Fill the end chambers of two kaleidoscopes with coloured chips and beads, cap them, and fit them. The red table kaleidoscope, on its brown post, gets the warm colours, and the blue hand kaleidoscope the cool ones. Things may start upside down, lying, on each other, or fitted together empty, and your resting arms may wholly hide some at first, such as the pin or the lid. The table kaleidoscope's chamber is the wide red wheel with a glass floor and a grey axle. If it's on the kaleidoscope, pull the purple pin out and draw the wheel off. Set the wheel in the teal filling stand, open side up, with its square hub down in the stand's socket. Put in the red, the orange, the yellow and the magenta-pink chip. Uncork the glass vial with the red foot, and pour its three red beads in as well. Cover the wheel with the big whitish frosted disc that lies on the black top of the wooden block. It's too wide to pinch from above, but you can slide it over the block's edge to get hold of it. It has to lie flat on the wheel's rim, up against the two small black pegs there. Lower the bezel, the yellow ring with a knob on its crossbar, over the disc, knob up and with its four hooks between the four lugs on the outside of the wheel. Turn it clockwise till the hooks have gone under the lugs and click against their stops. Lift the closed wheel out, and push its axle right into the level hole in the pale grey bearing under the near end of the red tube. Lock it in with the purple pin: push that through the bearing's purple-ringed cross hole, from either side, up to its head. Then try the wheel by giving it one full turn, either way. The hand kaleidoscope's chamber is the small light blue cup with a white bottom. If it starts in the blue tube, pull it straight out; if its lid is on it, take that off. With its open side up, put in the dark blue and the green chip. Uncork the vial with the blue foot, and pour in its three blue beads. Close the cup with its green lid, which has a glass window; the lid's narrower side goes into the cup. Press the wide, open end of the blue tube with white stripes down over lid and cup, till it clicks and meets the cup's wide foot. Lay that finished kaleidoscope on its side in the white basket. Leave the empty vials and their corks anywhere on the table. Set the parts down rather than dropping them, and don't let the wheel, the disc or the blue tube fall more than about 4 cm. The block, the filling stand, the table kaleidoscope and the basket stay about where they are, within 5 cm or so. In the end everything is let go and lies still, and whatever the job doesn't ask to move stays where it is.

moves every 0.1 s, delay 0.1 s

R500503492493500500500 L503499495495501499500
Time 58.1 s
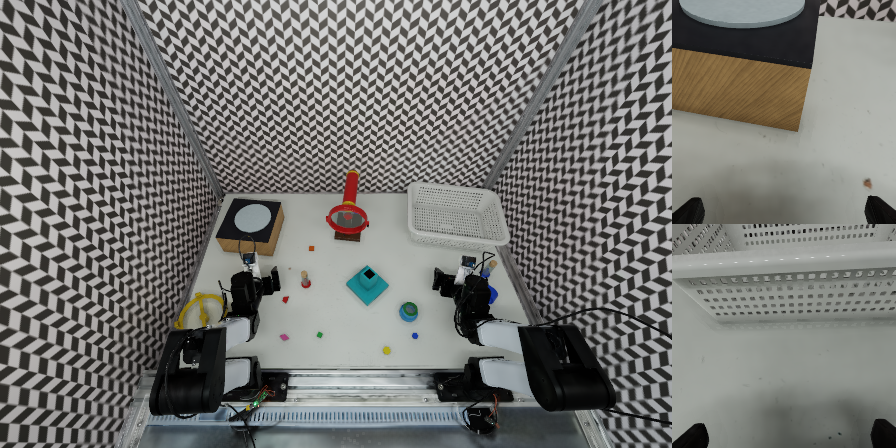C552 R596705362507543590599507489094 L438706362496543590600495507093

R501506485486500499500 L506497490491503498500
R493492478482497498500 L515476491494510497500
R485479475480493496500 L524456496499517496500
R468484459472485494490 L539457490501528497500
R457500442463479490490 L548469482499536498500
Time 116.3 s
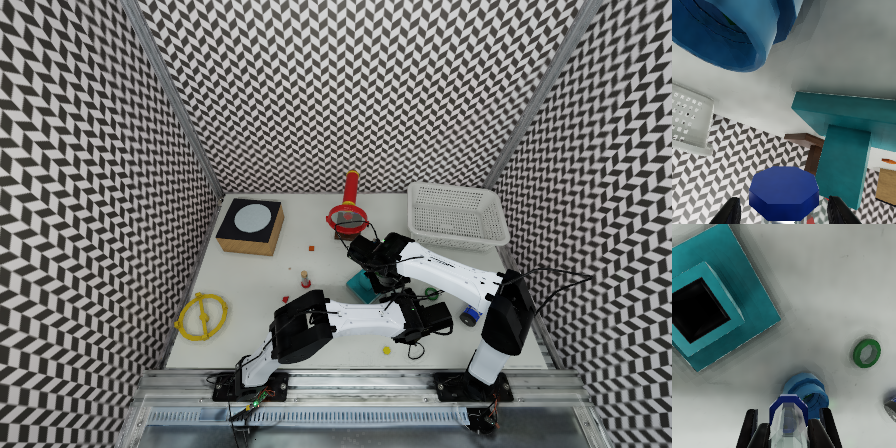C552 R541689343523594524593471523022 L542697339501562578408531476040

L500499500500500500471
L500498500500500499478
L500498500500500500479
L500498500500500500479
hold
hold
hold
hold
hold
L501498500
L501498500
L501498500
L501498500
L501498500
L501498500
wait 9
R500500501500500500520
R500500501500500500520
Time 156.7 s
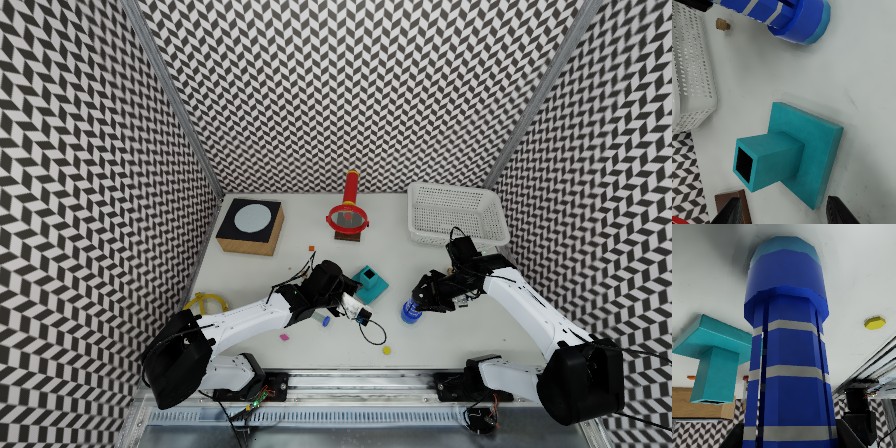C552 R557692328441581502497500400048 L514693336568564536463572441050

R502509500
R502511500
R502511500
R502511500
R503511499
R503511500
R504511500
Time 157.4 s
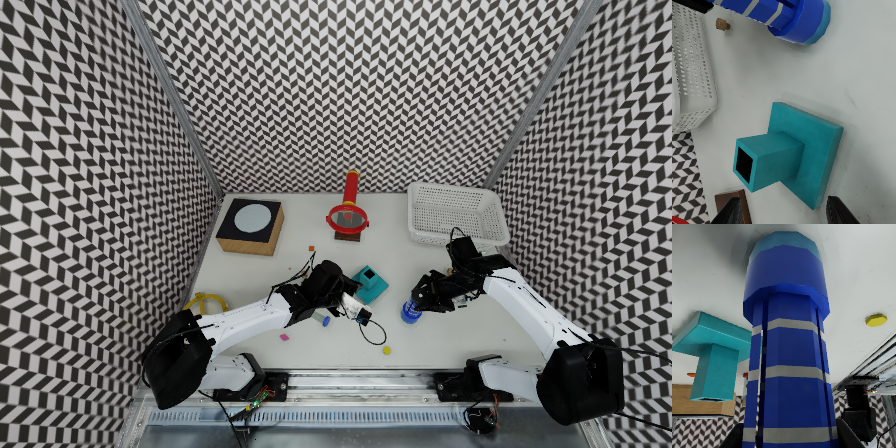C552 R557692328439579502496500400048 L514693336568564536463572441050

R504511500
R504511500
R504511499
R502506498498499497490
R501502496497499497490
R500496495497500497490
R500490495497500497490
R500478496497500497490
R500468497498500497490
R499462501
R497464502501500500490
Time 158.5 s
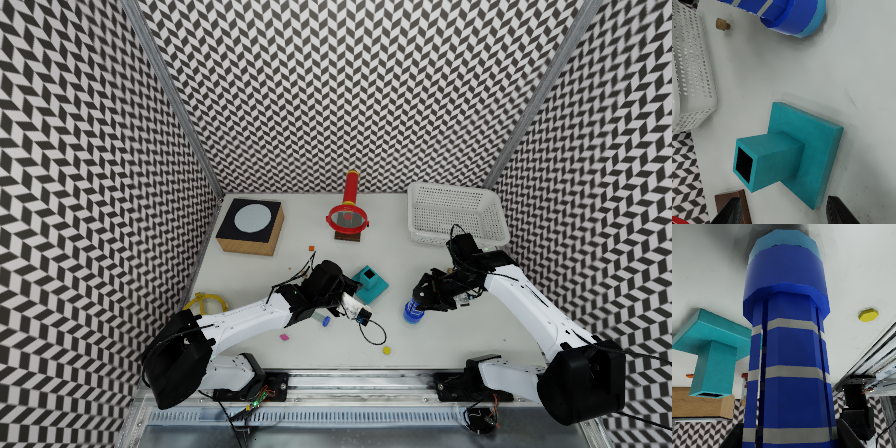C552 R557687327442581501497499400048 L514693336568564536463572441050

R498473500
R498479498500500501490
R498485498
R498487499
R497488501
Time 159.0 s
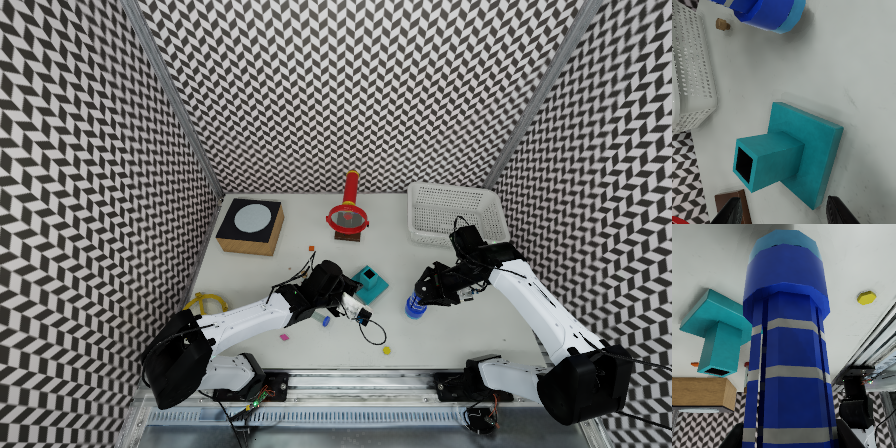C552 R557681327442582501497499400048 L514693336568564536463572441050

R497488502
R497488502
R497488502
R497490502
R498494500
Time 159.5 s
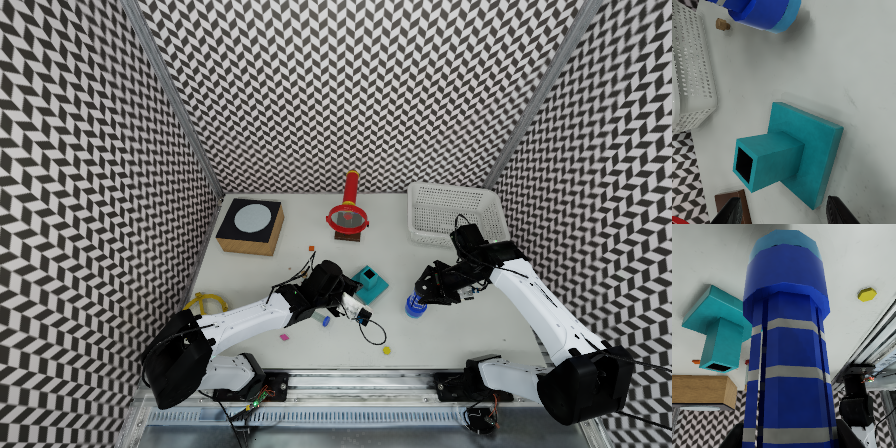C552 R557679328442581503497501400048 L514693336568564536463572441050

R499497499
R499498499
R499498499
R499498500
hold
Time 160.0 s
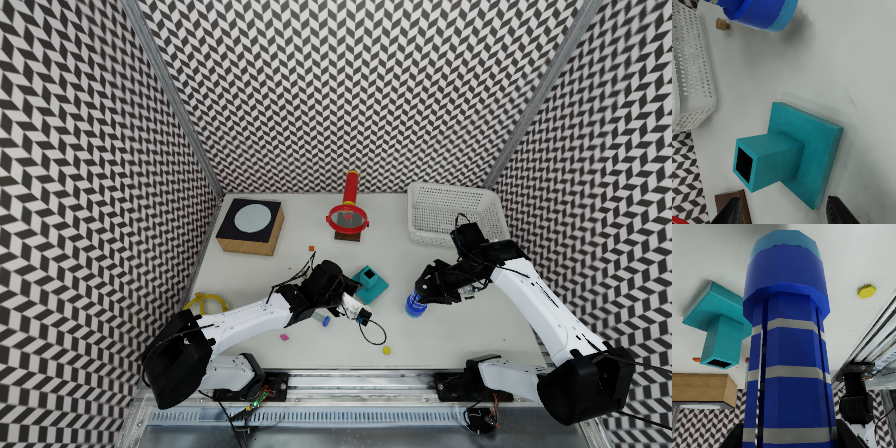C552 R557679328442581502497500400048 L514693336568564536463572441050

hold
R510494505499500493490
R521489509498499485490
R532475532503498477490
R540469549508497471490
R547467563515497467490
R552470567520498465490
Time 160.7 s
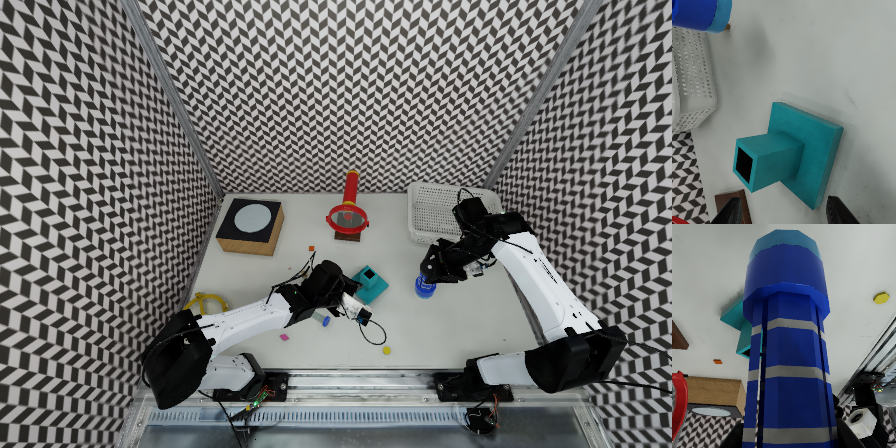C552 R563664344458590510499511401048 L514693336568564536463572441050

R557479564521499462490
R561484563522500461490
R562492566519501458490
R563495571516502457490
R563502579513502456490
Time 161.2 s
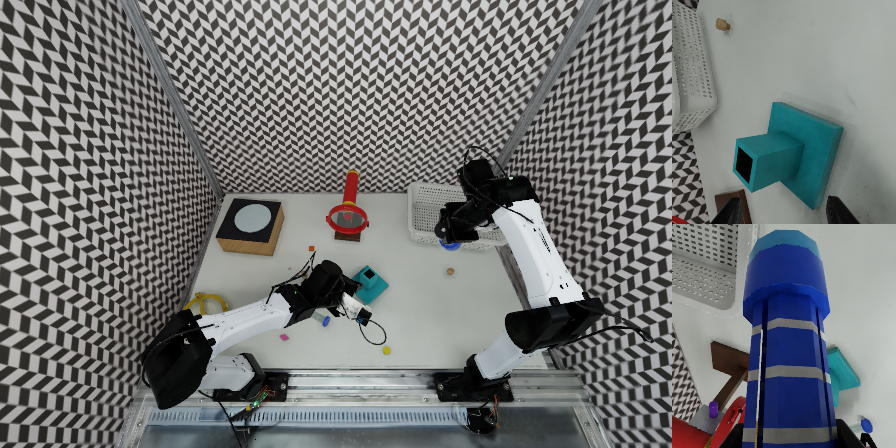C552 R576656364489595531509532406048 L514693336568564536463572441050

R563508583511502455490
R562517582508502456490
R560521581507502457490
R557528575506502459490
R556534569506502460490
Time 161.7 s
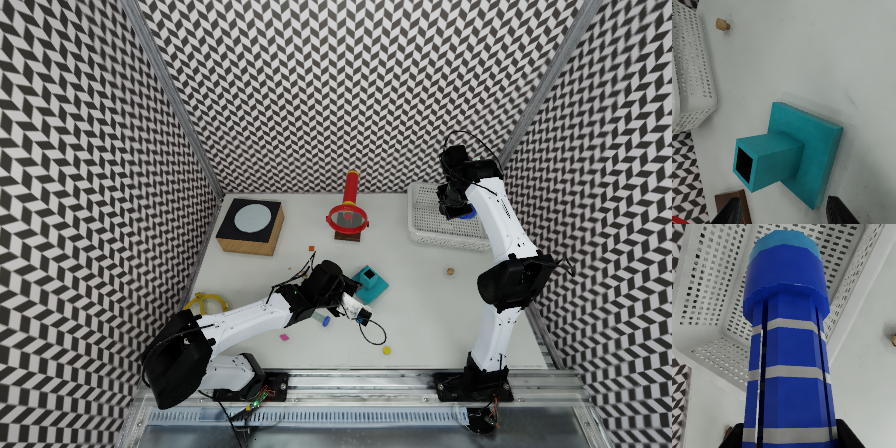C552 R592667396529588537526530408048 L514693336568564536463572441050

R552541561505501462490
R550546557504501464490
R545547546503501470490
R541546537503502476490
R537539525503503481490
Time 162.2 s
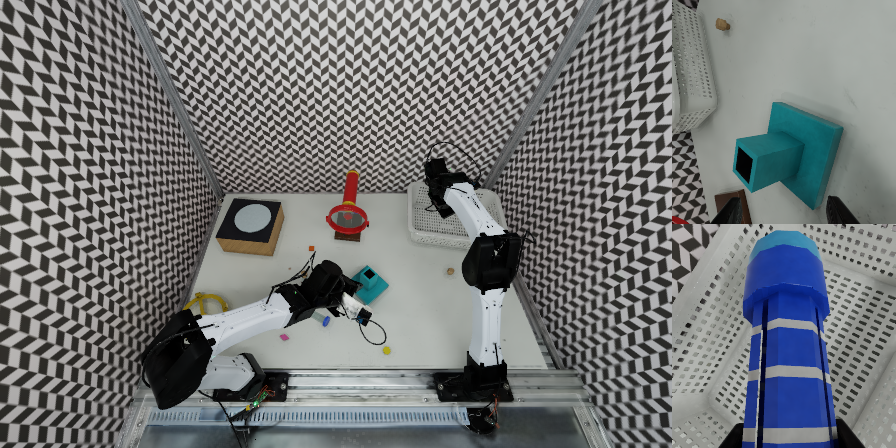C552 R602689413550578538538519410048 L514693336568564536463572441050

R535533519505504484490
R533531514505504486490
R532533511503504487490
R530528510503504488490
R527523509503505489490
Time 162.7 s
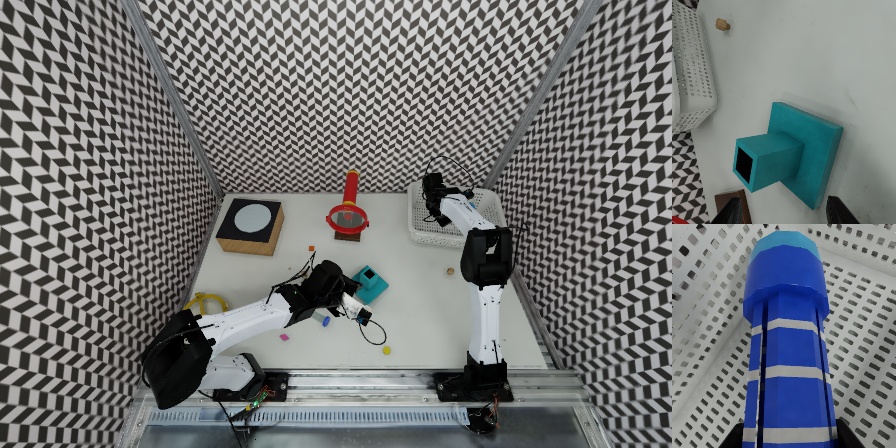C552 R607704417553576539540518410048 L514693336568564536463572441050

R526518505503505489490
R525516504502505489490
R524511502502505489490
R523508501501505489490
R522507498500505490490
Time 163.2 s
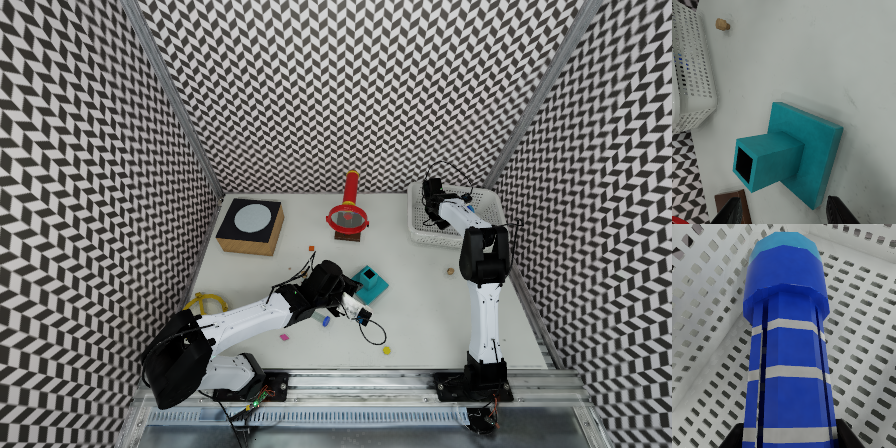C552 R608708419553575540540519410048 L514693336568564536463572441050

R521507497500505490490
R521507497500505490490
R521507497500505490490
R520506497499504491490
R516504496499504493490
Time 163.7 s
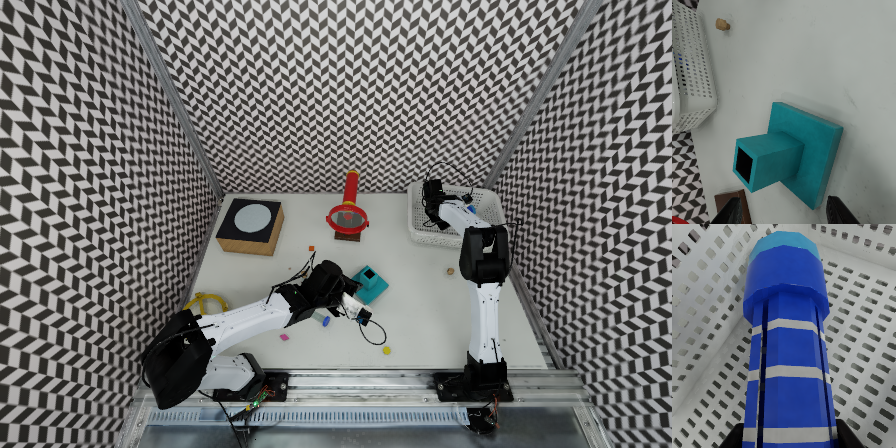C552 R611709419557572540540518410048 L514693336568564536463572441050

R510502496499503495490
R504500497499501497490
R500498499
R499498500
R498498500
